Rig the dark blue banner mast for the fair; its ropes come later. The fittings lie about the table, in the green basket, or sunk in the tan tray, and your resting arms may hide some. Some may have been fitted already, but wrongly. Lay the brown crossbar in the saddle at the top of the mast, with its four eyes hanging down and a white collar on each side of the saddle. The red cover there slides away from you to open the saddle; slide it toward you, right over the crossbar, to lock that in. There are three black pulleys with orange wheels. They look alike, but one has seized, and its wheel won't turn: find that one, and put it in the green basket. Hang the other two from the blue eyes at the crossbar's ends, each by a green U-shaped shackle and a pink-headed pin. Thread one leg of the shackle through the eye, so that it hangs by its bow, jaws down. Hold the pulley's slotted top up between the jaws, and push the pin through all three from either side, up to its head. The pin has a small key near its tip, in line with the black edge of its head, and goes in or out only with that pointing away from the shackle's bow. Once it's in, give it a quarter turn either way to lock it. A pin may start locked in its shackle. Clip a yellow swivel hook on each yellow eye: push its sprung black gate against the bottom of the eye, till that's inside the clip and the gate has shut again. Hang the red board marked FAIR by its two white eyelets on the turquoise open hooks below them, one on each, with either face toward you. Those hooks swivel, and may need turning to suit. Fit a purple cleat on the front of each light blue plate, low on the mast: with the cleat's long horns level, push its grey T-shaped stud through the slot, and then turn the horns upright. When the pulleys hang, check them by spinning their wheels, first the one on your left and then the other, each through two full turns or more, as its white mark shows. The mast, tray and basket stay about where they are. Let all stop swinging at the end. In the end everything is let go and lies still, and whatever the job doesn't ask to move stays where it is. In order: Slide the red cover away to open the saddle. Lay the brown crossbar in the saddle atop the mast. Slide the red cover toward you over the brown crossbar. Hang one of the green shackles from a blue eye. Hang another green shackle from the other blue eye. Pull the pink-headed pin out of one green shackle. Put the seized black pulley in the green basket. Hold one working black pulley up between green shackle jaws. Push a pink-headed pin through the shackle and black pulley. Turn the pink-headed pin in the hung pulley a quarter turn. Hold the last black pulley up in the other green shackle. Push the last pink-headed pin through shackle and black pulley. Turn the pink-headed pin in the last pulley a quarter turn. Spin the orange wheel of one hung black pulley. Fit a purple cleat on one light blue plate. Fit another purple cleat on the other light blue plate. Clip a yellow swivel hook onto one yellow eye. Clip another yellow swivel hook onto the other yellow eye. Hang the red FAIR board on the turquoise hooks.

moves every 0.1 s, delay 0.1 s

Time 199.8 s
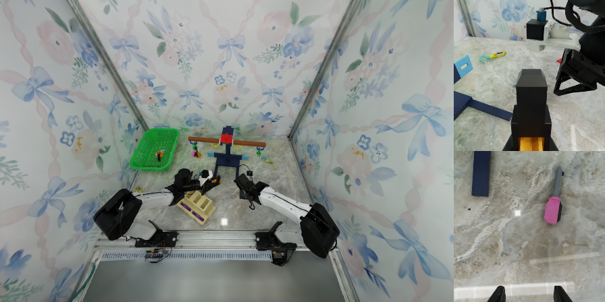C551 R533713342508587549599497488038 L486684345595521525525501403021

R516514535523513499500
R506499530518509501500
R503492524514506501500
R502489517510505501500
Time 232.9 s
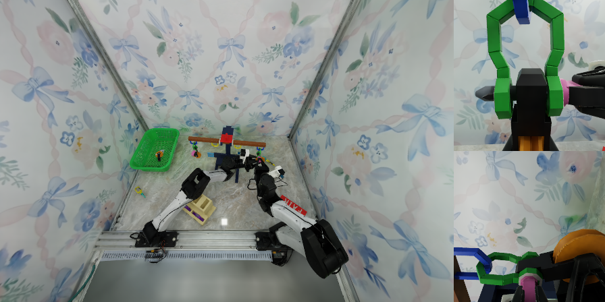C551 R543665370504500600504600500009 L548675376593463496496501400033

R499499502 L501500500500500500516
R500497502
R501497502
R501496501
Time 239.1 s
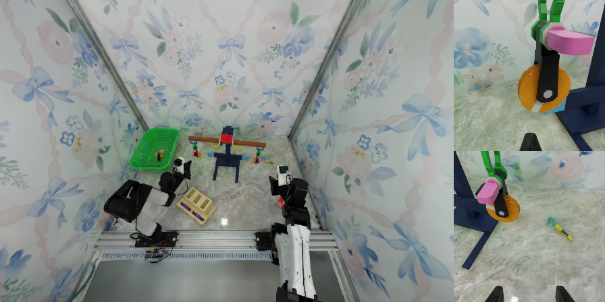C551 R559670346485542589599499517041 L443683379541501591591500459000

L500507501
L500506501
L500503500
hold
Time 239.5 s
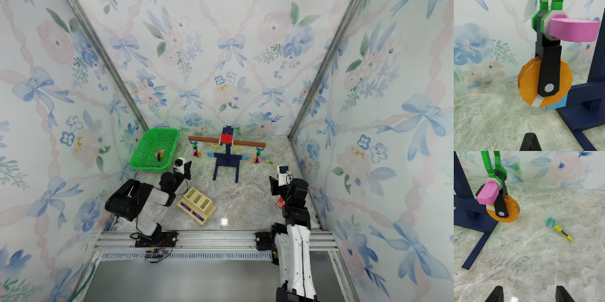C551 R559669346485542589599499517041 L443685380541503591591500459000

hold
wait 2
L489489516501488487500
L479480532502477473500
L475461544508475464500
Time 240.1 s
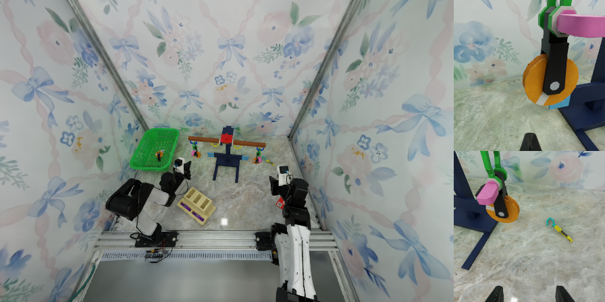C551 R559669346485542590599499517041 L440686383533503594594494468000

L475442547516478459500
L498447530515496470500
L521461513511513482500
L533494501500521494500
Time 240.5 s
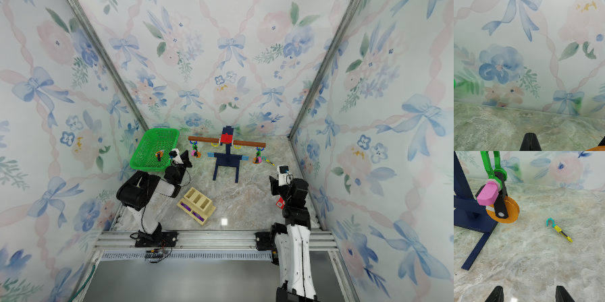C551 R559669346485542590599499517041 L438674394518485597593469478000

L537518499491523501500
L534537498483522504500
L531548497478520506500
L523555495475515506500
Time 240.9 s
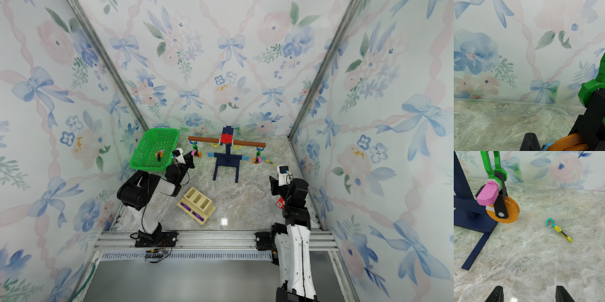C551 R559669346485542590599499517041 L446681393537496593588468464000

L517558494473511506500
L487527506487491503500
L459495518501472500500
L453449517521468492500
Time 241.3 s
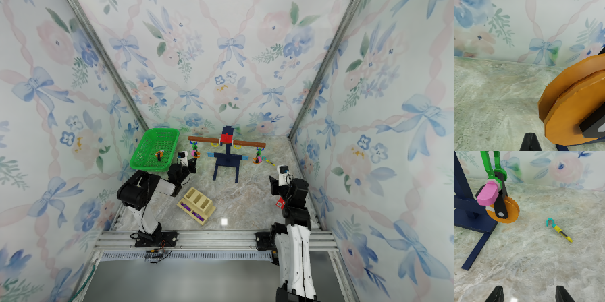C551 R559669346485542590599499517041 L445693393535514593590467471000

L457414511536472486500
L489422501532493488500
L517443494523511493500
L531482494507520499500
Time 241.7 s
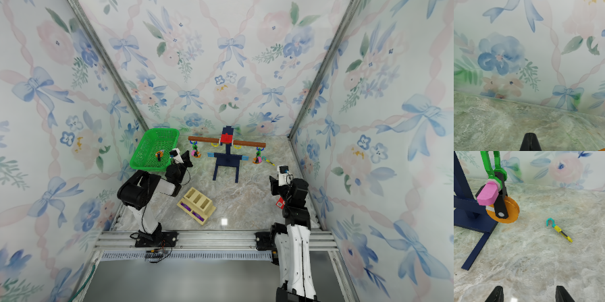C551 R559669346485542590599499517041 L438676395519488597592467478000

L536509496495523503500
L534528496487521505500
L531542496480519506500
L523550495476515506500
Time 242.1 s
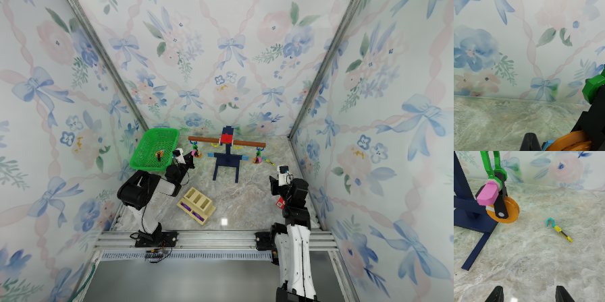C551 R559669346485542590599499517041 L447684393538500592587468464000

L517555494474511506500
L497539491481500505500
L479522490488490504500
L475494478504491511500
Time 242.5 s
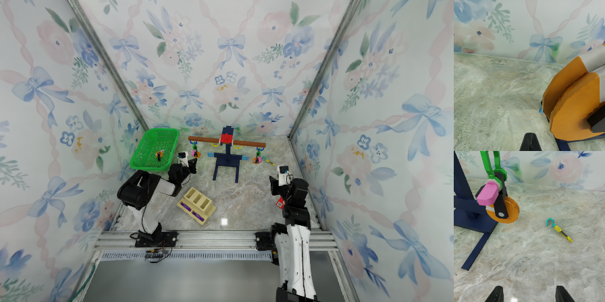C551 R559669346485542590599499517041 L446698389538521590589467469000

L476468469519496518500
L488455473527503522500
L497450483531508522500
L502461494524507515500
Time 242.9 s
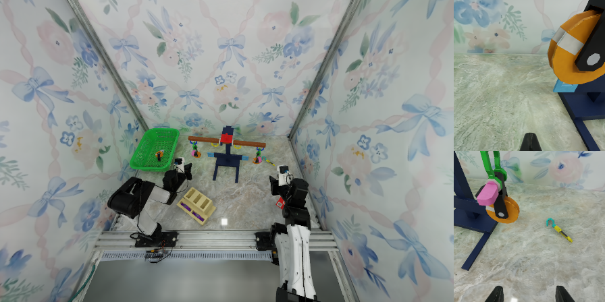C551 R559669346485542590599499517041 L441692382535513593593488466000

L504472496516506509500
L505480497511504504500
L505484497507503502500
L504487498506502500500
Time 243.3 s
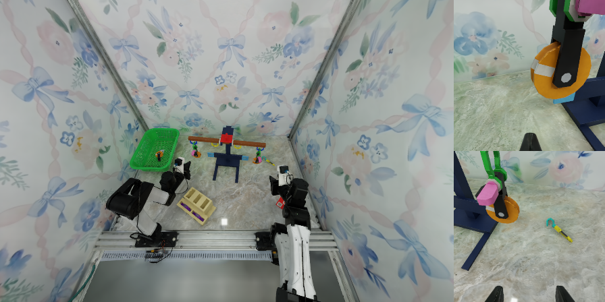C551 R559669346485542590599499517041 L441688381538506593593499462000

L504489498504502500500
L503489498504502499500
L502493499
L501495499
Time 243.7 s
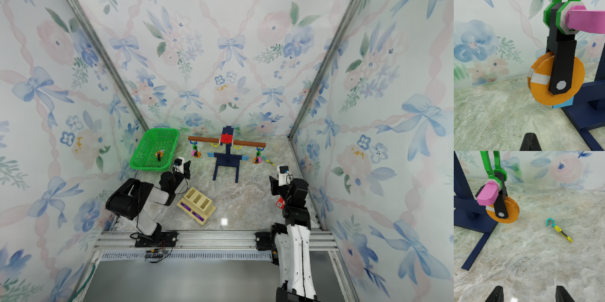C551 R559669346485542590599499517041 L442685381539503592592501461000

L501498500
hold
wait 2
L492491514500489487500
L483483527501478473500
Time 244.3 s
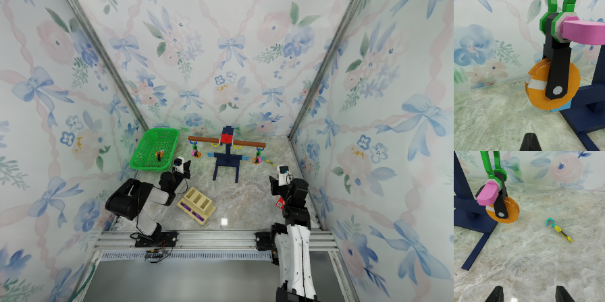C551 R559669346485542590599499517041 L442684381539502592592499461000

L478466540506476464500
L475455547511477460500
L494463533510494472500
L516476517507511484500
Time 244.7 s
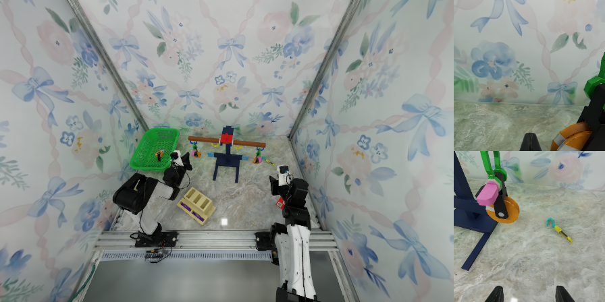C551 R559669346485542590599499517041 L438672393519484597593472477000

L528510505495518496500
L532534502486521503500
L530552501479519506500
L527563500474517508500
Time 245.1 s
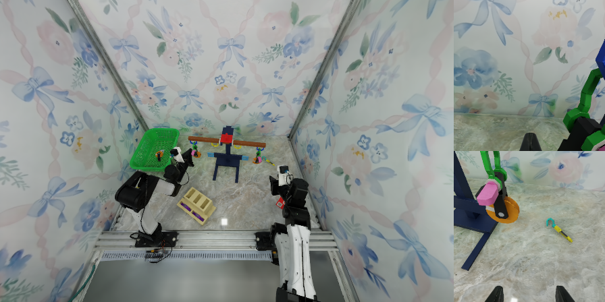C551 R559669346485542590599499517041 L446674393535487593587469463000

L519569499471513508500
L513574497469509509500
L482542509483488505500
L455510521498469501500
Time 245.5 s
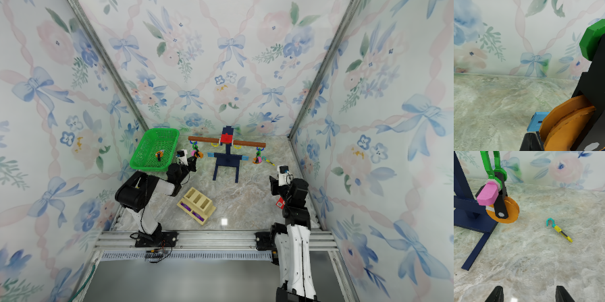C551 R559669346485542590599499517041 L448689392540510591588467465000

L448463519517466493500
L452428512532470487500
L484435503529491489500
L512457496520508494500
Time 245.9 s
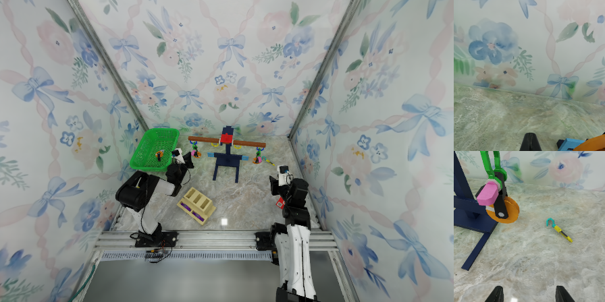C551 R559669346485542590599499517041 L439674395520486597591466476000

L527496497503517501500
L533525499491520505500
L531545499482519507500
L528558499476518508500
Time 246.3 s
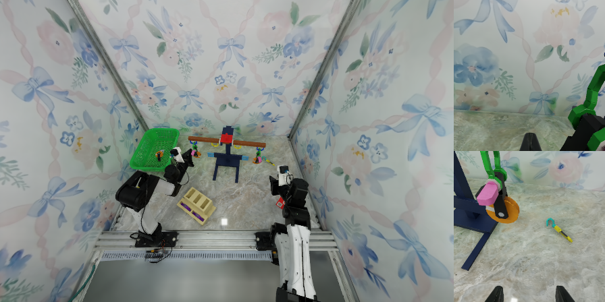C551 R559669346485542590599499517041 L445674393534487593587468463000

L520566498472513508500
L514570496470509509500
L483540508483488505500
L456507520498470501500
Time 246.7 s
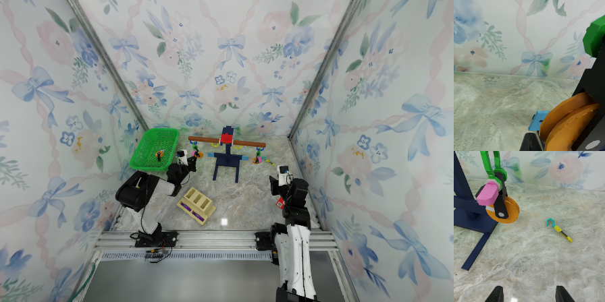C551 R559669346485542590599499517041 L448690392540511591588466466000

L449459518518466493500
L453425512533470487500
L485434503529491489500
L513456496520509494500
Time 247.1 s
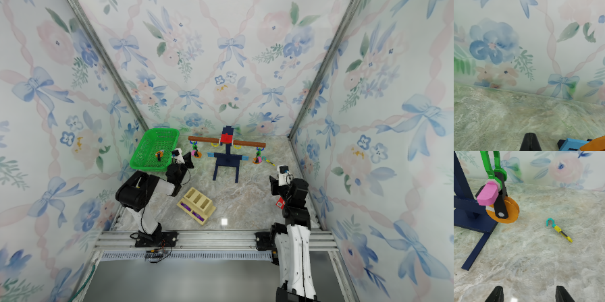C551 R559669346485542590599499517041 L438676395519489598592466479000

L527496496503517501500
L533524498491520505500
L531544499483519507500
L528557499477518508500
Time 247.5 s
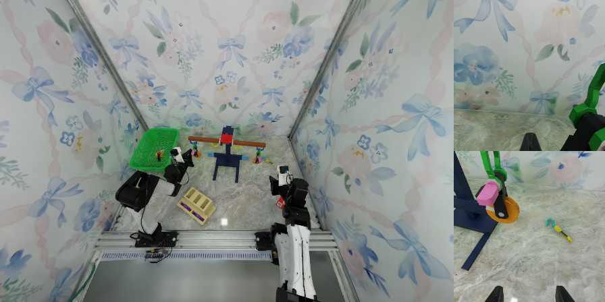C551 R559669346485542590599499517041 L445675393534488593587468464000

L520565498473513508500
L514571496470509509500
L493556494476498507500
L476539492483488506500
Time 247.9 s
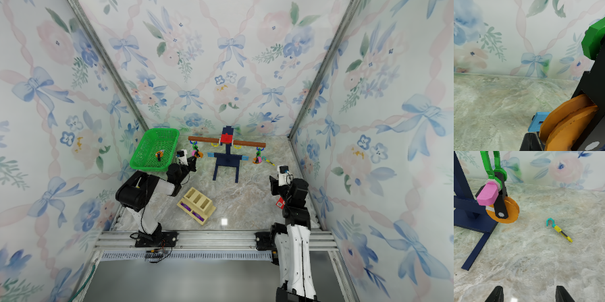C551 R559669346485542590599499517041 L449691391543513589587466463000

L472510480500489513500
L472483470515493520500
L483470474524501524500
L493465483527505523500
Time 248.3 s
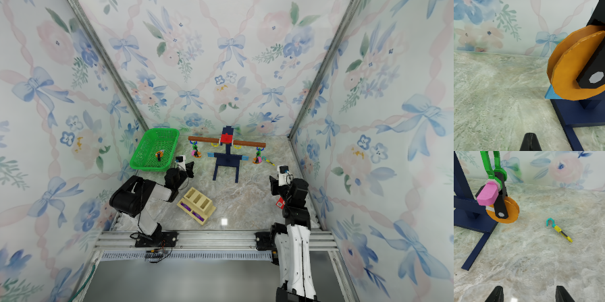C551 R559669346485542590599499517041 L443689381537511592592484464000

L499475494520505517500
L501487497512503511500
L501493499507502506500
L499496500504500503500
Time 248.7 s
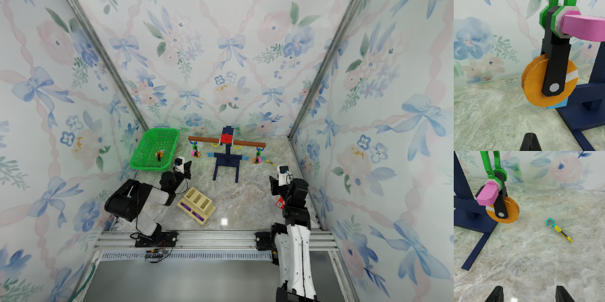C551 R559669346485542590599499517041 L443685380540504592592498460000

hold
L498501500
L498502500
L499502501
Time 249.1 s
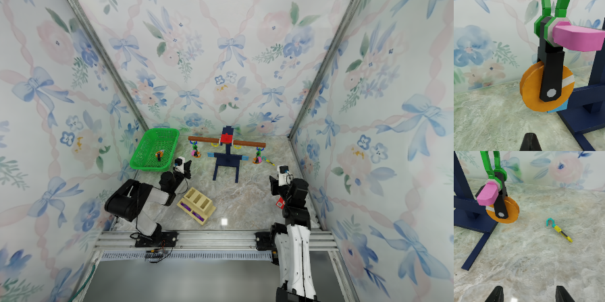C551 R559669346485542590599499517041 L443684380540502592592500460000

L499502501
L500502501
L500502501
L500502501
L500502501
L500502501
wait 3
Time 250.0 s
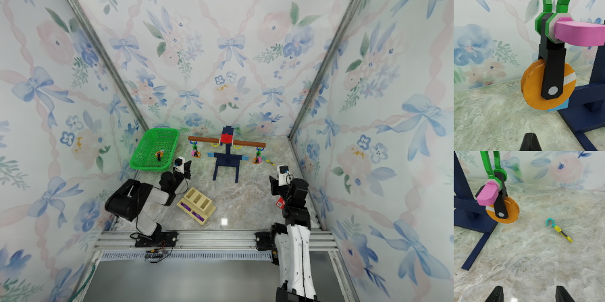C551 R559669346485542590599499517041 L443685380540503592592500460000

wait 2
R499483503 L477488500494497504500
R498467506501500500500 L454476499488493507500
R496479522501500501487 L438466486484490509500
R494504535500499502487 L441469472479491509500
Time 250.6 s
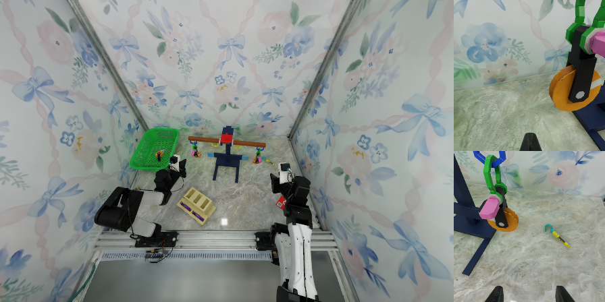C551 R559660348485538591599498517036 L429673381530504595595503470000

R493538548497499503471 L454498452471494508500
R494551556498500503478 L461519440465495506500
R492545552506501502483 L472531429464496503500
R489532546515501502495 L481532423466497501500
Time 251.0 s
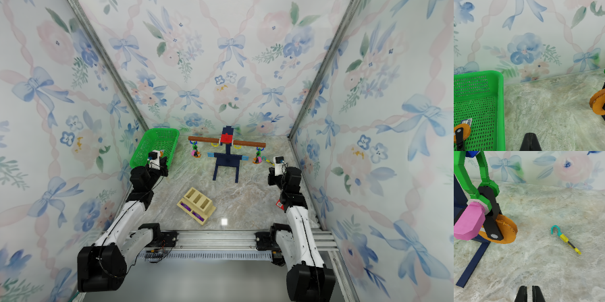C551 R556681364482547586598504519000 L411662363516522596598505483000

R484513526529501502500 L493532435472500499500
R481498512540501503500 L499530447477501498500
R483488502540501504500 L505525467483503497500
R488477501537501504500 L507520480487503498500
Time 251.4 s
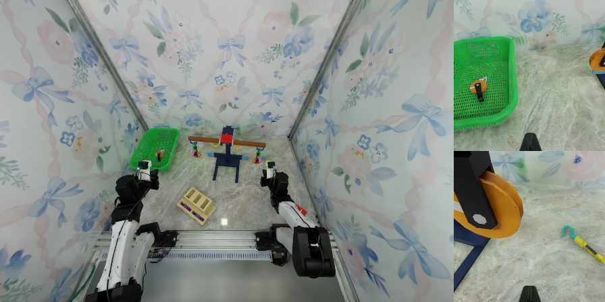C551 R551692367480532593598501520000 L408667350513537592599502485000

R494467502530501504500 L507509489493503498500
R497464501524501503500 L506501493497503499500
R499465501518501502500 L505496495
R499481499510501501500 L505495495
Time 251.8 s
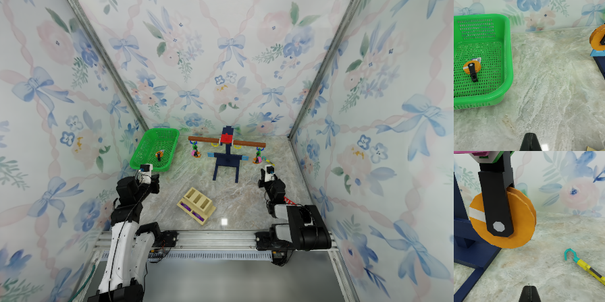C551 R550685369481508598598499519000 L408671348514543589599500484000

R498496497503500501500 L504495496
R498503497 L502497497
R498506497 L501499499
R499506498
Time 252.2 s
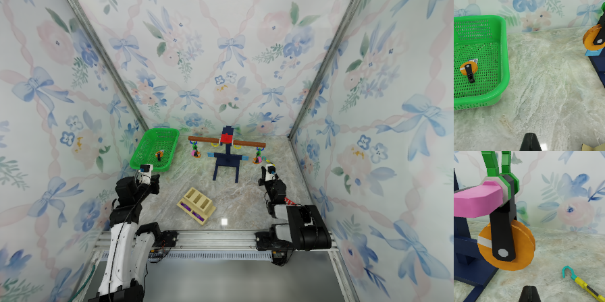C551 R550683368481504598598499519000 L410669347517543589598500482000

R499504499
R500502500
hold
hold
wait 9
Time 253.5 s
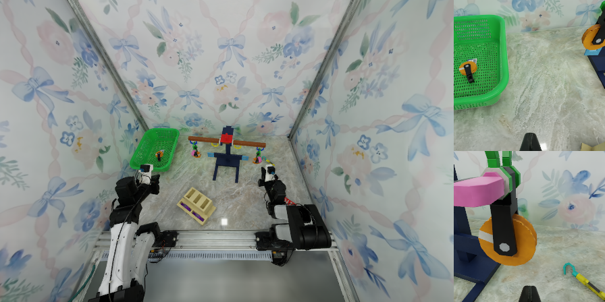C551 R550684368481505598598499519000 L410669347517543589598500482000

hold
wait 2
R513491511504512512500
R526483521507524525500
R532464533515526533500
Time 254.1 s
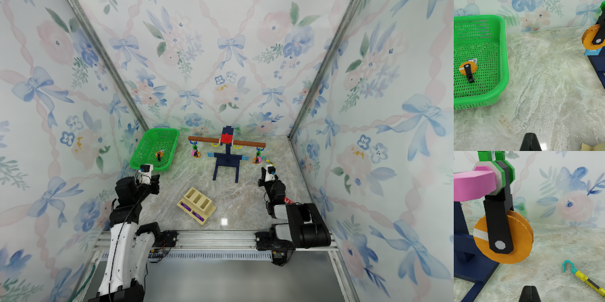C551 R551687370487508599599506512000 L410669347517543589598500482000

R536439540526525535500
R513438531525508526500
R487452518519490515500
R473486506505482506500
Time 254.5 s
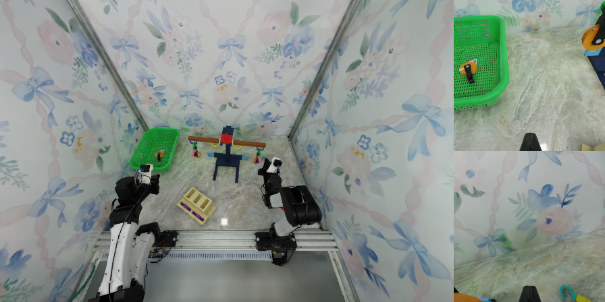C551 R556676381502490600595531501000 L410669347517542589598500482000

R467513504494478501500
R469532503485480499500
R471545501479481498500
R479551498476486498500
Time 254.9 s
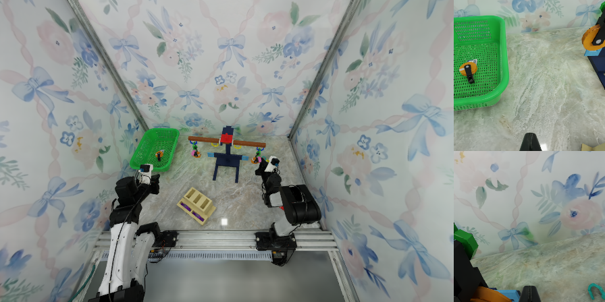C551 R547684381482503598593533516000 L410669347517542589598500482000

R485555496474489499500
R517523502489510499500
R547492509503529498500
R553445509524533501500
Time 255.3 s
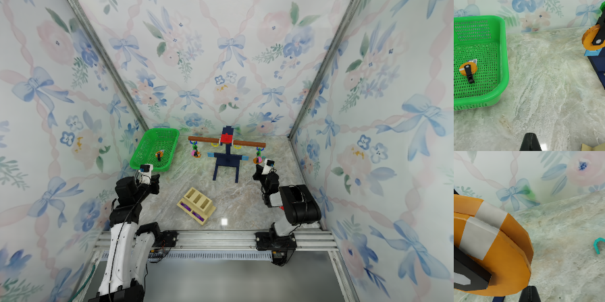C551 R548693380485518597594533508000 L410669347517542589598500482000

R548411504539530504500
R515419501536509503500
R487440499527491501500
R472479501509482499500
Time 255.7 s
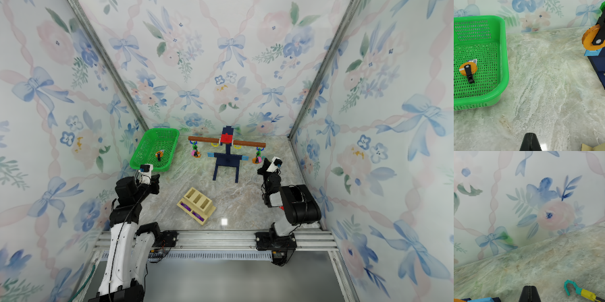C551 R556677381502492600594534501000 L410669347517542589598500482000

R467508502496479497500
R469529502486480497500
R471543500480481497500
R478550498476485498500
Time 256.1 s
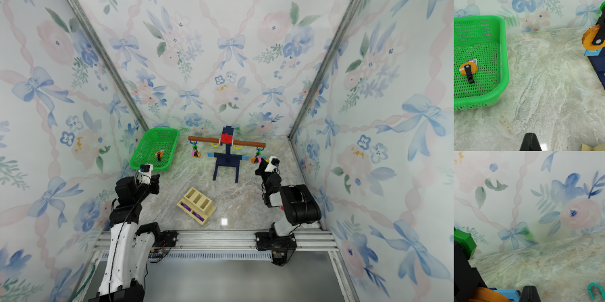C551 R548682381484500599593533515000 L410669347517542589598500482000

R485554495475489498500
R504538490481501498500
R521521485488511497500
R523493474503509486500
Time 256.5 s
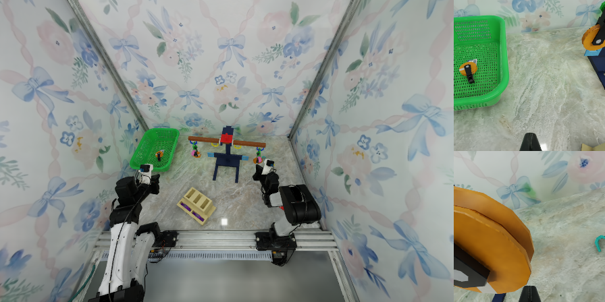C551 R546696378479523595593535512000 L410669347517542589598500482000

R519470466515504476500
R510463471521497472500
R502463481522493471500
R499476492516494478500
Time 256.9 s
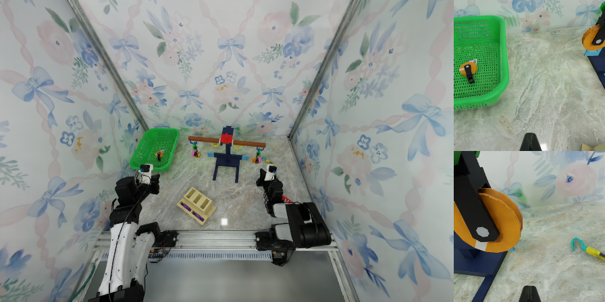C551 R550688368484512598598510514000 L409669347517542589598500482000

R497483497511495486500
R497485498508497492500
R499488499506498495500
R499490499505498497500
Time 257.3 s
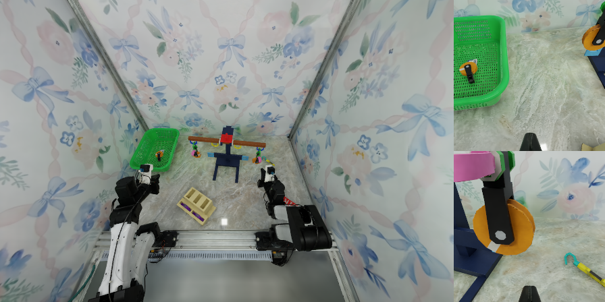C551 R550687368483510598598502517000 L409669347516542589598500482000

R499490499505499498500
R500491499504499499500
R500493499503499499500
R500496500
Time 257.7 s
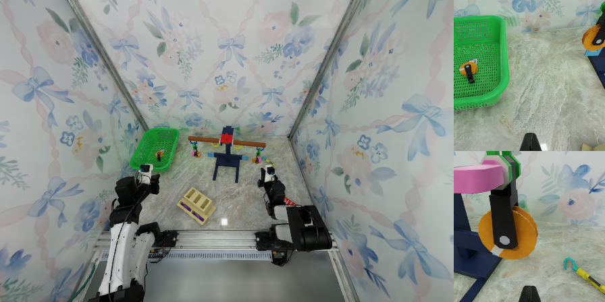C551 R550684367481506598598499519000 L409669347516542589598500482000

hold
hold
R500502500
R501502500
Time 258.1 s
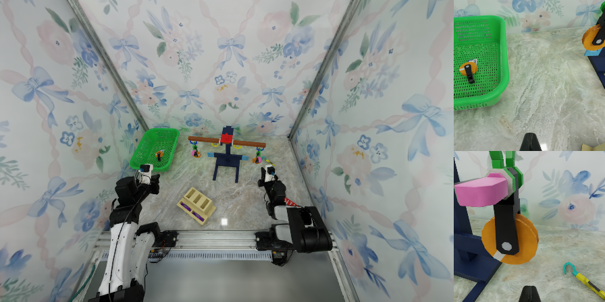C551 R550684367481505598598499519000 L409669347516542589598500482000

R501502500
R501502500
R500502500
R500502500
R500502500
R500502500
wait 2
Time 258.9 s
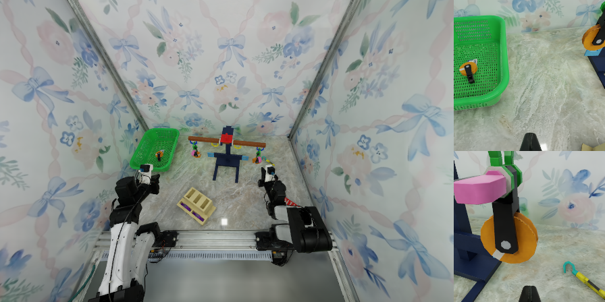C551 R550684367481506598598499519000 L409669347516542589598500482000

hold
hold
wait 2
R512490512505513513500
R525481524510525526500
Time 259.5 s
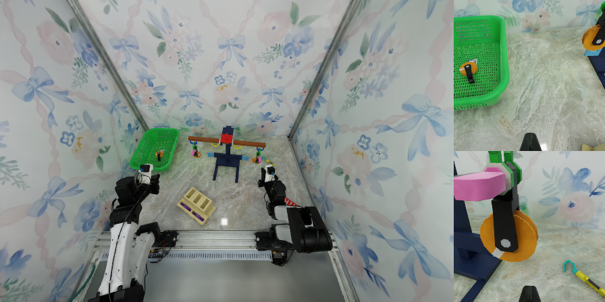C551 R550684368482506598598500518000 L409669347516542589598500482000

R533464535517527534500
R536441540527525537500
R513439531526507527500
R486454518519490516500
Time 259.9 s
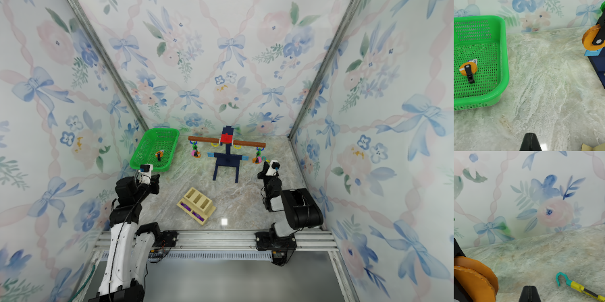C551 R556677379503491600596527499000 L409669347516542589598500482000

R473491507503482506500
R468519506492479501500
R470538504483481499500
R472550503478482499500
